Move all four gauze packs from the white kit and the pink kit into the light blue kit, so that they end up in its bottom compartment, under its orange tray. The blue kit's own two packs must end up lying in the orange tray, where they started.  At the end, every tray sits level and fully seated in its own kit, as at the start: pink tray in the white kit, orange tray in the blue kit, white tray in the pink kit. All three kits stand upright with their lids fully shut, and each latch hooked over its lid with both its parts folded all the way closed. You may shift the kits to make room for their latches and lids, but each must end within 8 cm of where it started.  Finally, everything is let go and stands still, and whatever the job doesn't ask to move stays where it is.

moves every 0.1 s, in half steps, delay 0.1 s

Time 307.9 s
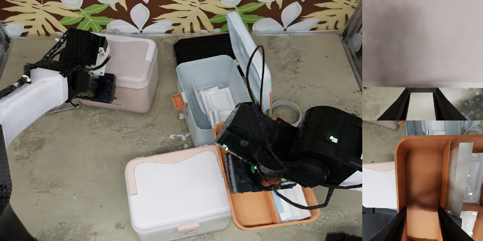C557 R529644313485594529598510516060 L454669383509584553599499484042

R436486526503496498535 L506504494
R435490540506494499535 L506504494
R437492543504492500535 L506506494
R444498558504492500535 L506506494
R451502573506490501535 L506504494
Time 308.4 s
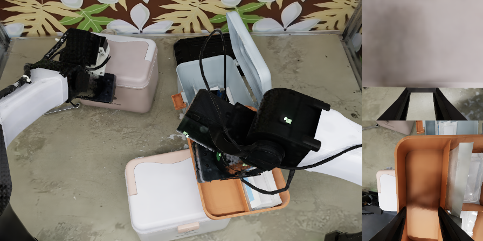C557 R517641319484594529597511520060 L454669383509584553599499484042

R456504574504490502535 L506504494
R461508578504488502535 L506506494
R466510582502488503535 L506506494
R471510579502488503535 L506506494
R474512584502490503535 L506506494
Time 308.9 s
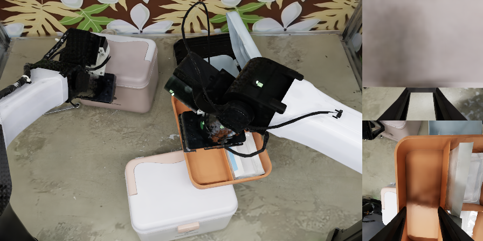C557 R512642334482594530597511521060 L454669383509584553599499484042

R477514585502488503535 L506506494
R479514581502490503535 L506506494
R483518586504490502535 L506504494
R485518587502490503535 L506506494
R485518582502490503535 L506506494
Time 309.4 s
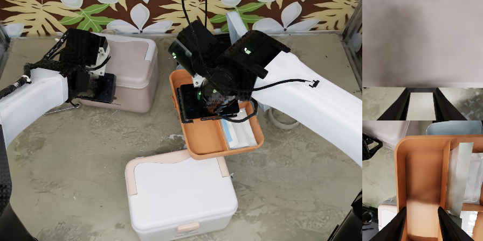C557 R511644350481594529597512523060 L454669383509584553599499484042

R490520586502490503535 L506504494
R490520586502490503535 L506506494
R489520582502490503535 L506504494
R493520584504492502535 L506506494
R494522581502492503535 L506506494
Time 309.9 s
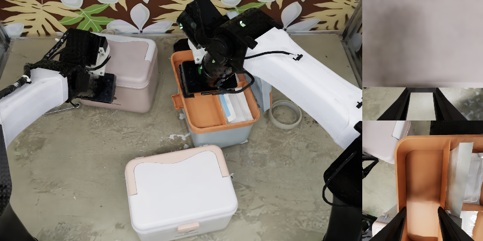C557 R512646366480593529596513524060 L454669383509584553599499484042

R494522567502492503535 L506506494
R495524553502492503535 L506506494
R495528529500494504535 L506506494
R494530520503494508535 L506504494
R493534516503494508535 L506506494
